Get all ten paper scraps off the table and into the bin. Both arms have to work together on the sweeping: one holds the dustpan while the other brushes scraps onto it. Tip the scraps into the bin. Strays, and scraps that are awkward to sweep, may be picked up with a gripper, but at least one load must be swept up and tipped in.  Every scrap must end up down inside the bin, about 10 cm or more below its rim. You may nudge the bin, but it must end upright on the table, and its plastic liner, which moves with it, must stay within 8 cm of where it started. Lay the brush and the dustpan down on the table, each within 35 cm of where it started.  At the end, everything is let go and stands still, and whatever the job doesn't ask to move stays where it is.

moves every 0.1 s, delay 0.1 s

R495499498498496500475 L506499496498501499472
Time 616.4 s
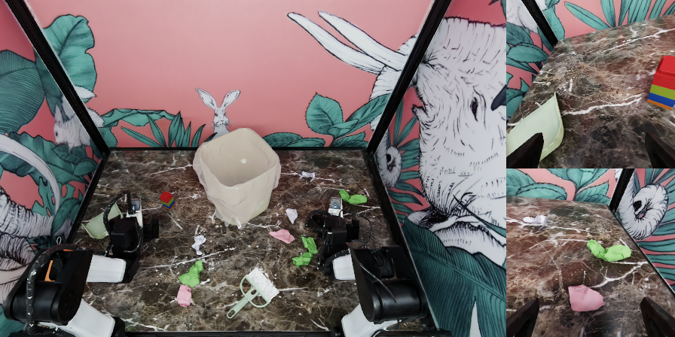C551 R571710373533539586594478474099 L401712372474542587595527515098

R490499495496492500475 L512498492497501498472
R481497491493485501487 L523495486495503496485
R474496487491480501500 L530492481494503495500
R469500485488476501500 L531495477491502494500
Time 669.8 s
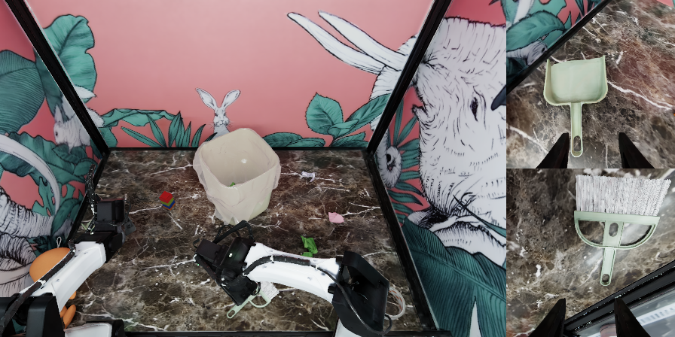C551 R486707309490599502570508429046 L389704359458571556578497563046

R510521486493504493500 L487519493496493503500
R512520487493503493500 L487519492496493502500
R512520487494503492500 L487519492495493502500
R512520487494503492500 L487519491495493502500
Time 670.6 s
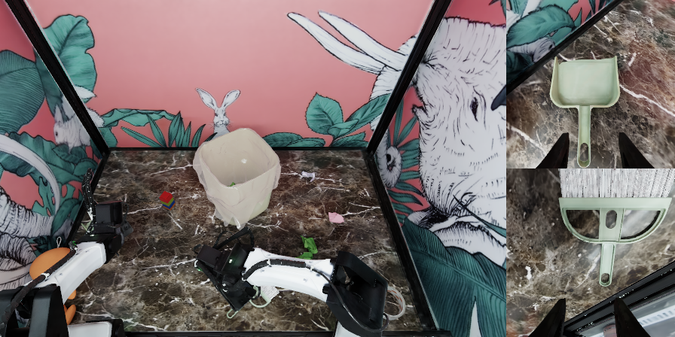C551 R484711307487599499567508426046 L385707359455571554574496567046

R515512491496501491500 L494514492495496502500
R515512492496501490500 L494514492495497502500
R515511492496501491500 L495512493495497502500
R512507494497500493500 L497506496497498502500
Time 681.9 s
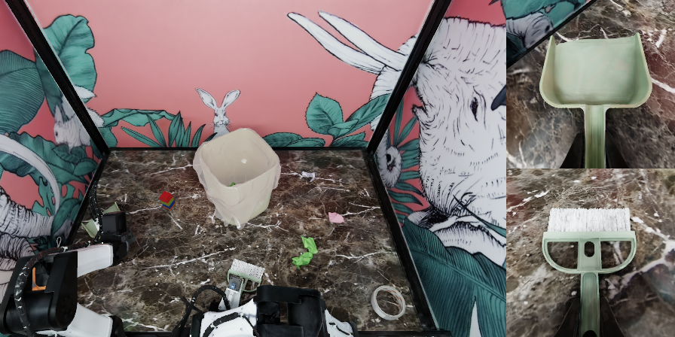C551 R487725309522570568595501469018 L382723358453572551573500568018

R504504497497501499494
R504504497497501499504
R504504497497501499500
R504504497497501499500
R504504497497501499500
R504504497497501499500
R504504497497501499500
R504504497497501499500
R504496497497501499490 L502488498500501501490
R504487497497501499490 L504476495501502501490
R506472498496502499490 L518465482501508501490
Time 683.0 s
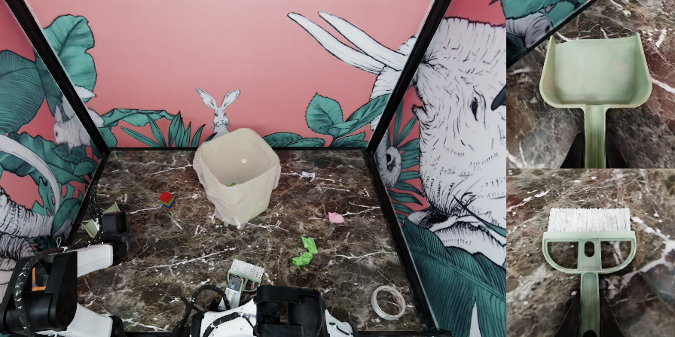C551 R487725309522570567595501469018 L382723358453572550573501568018

R507457498496502500490 L530457472501513501490
R511454503496502502490 L538466466499517500490
R514456507496502505490 L538481463495517499490
R520463510495503505490 L535494462491516499490
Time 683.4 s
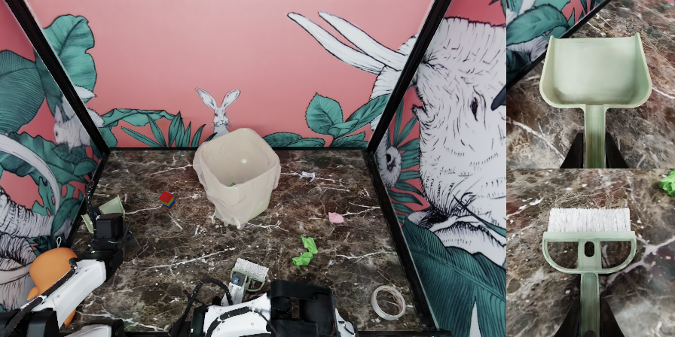C551 R490716309523576561594500465017 L391706351460567562582496557018

R517475507497501502490 L524502470491511500490
R518480507496501501490 L525501472492511500490
R519481508495501502490 L528500471494512500490
R525479511494503504490 L535496468495514500490
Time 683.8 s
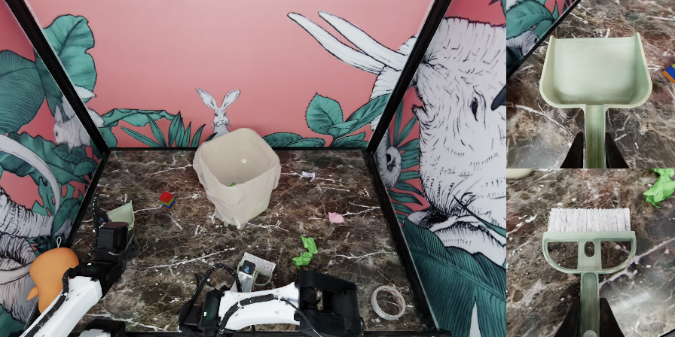C551 R495712311523579556593500462017 L399705345467570563588499547018

R517480509496501504490 L523497475497509500490
R515481508496501505490 L520499475496507501490
R517483509495501504490 L522500474497507502490
R523481513494502505490 L530497472498510501490
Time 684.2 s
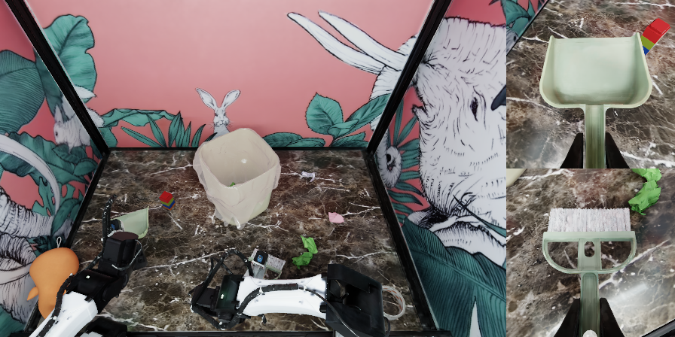C551 R502708314522584549591501458017 L410703338478572566595499532018

R515482510497501505490 L519495479500505501490
R514483509496500505490 L515495481500503501490
R516485510495500504490 L519495481501504501490
R522484513494502505490 L530493479501508501490
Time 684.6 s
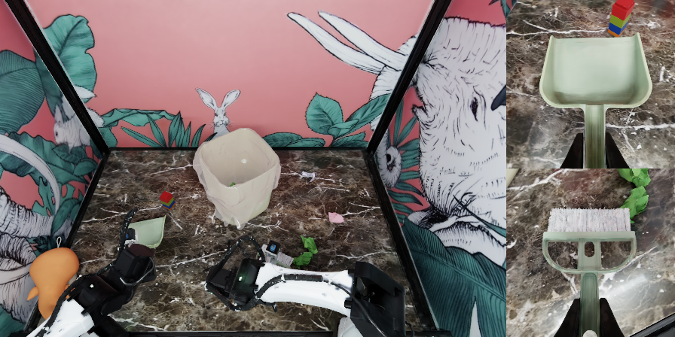C551 R508705318520588543589502454017 L420703331488573567598500518018

R516485510496501504490 L519491486502504500490
R515485509496500504490 L518490488503502500490
R516487511495500504490 L520491488504503499490
R521485515494501505490 L532492484504508500490
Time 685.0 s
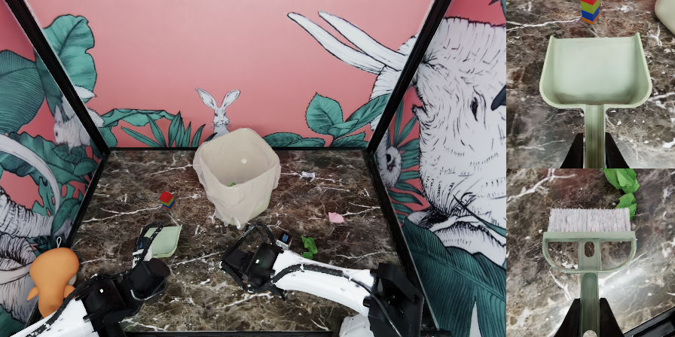C551 R515702322518592534586502450017 L431704324497574567600501503018

R515486511496500504490 L521491491504504499490
R514487510496499505490 L521491493504503499490
R514487513495499505490 L525491493504504498490
R518484518495501507490 L536492489505508498490
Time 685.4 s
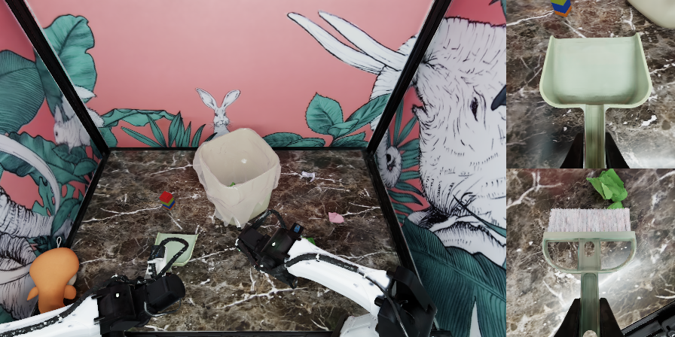C551 R522701326516595526584501446017 L440705319504574567600502492018

R511484514497500506490 L527491494505505497490
R508483515498499507490 L528492495505505496490
R508482518498499508490 L532491495505506495490
R514481523497501508490 L542493492505509496490
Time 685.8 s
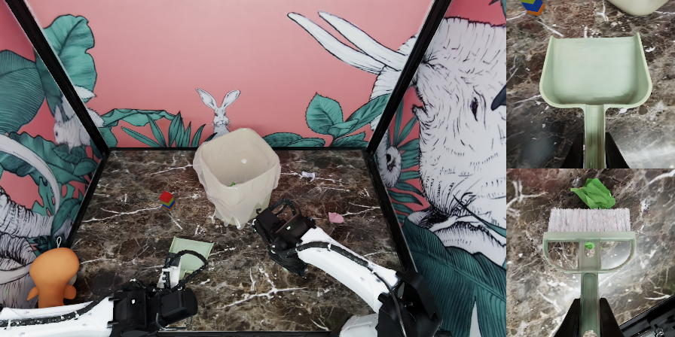C551 R528700329513598517582499442017 L449707315510574566598503481018

R508482519499499507490 L533492496504506496490
R506485519498498506490 L534492497504507495490
R508488520496499506490 L537492496504508494490
R513489525495501507490 L546494492504512496490
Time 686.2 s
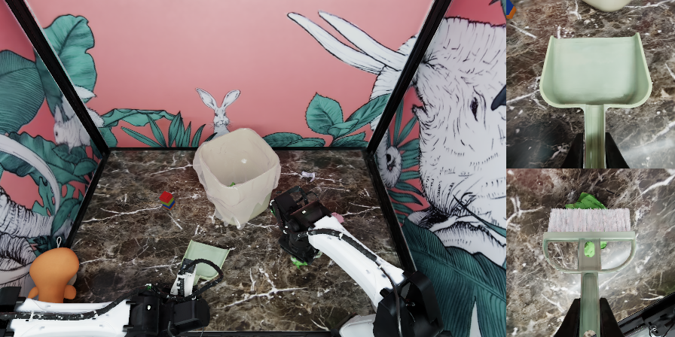C551 R534698335508599510580500440018 L459709312517574565596503472018

R509489520498500505490 L536494494503509497490
R507489519498499506490 L538494495503510496490
R508489521497499506490 L542495494502511496490
R513490527496501507490 L550499491502514497490
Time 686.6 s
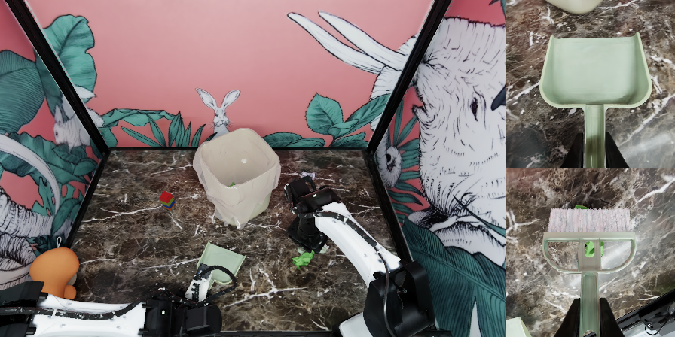C551 R538697339504600504578500437018 L468710311522573565593504464018

R509491521498500505490 L540497492501511496490
R507492519497499505490 L541497493500512495490
R508492520496500505490 L544497493500513495490
R512493526495501506490 L552500491500515496490
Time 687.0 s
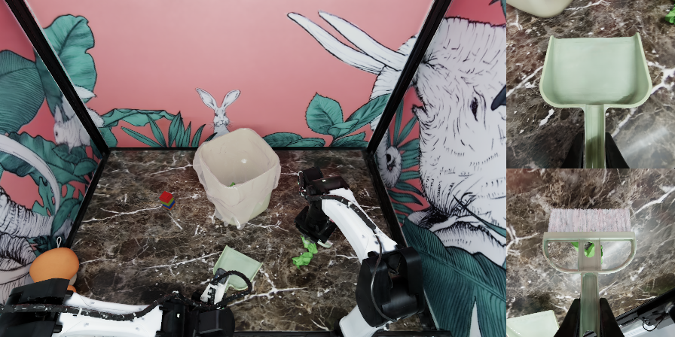C551 R543698345498600497575499434018 L478713309529573562589504454018

R510494520498501504490 L542498493500512496490
R505495514498499505490 L542497493500512496490
R502495510498499505490 L540496493500512495490
R502496513498499505490 L542498493500511496490
